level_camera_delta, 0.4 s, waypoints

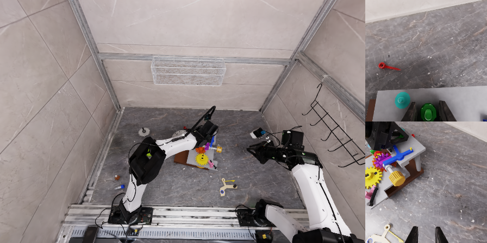R 352 626 373, -44 67 59, 80 -1 60, 20. L 145 698 526, 21 65 73, 96 1 -28, 26. Camera 849, 2 76 65, 100 -3 0

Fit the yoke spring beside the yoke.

R500500500500500500499 L473464491498496500499
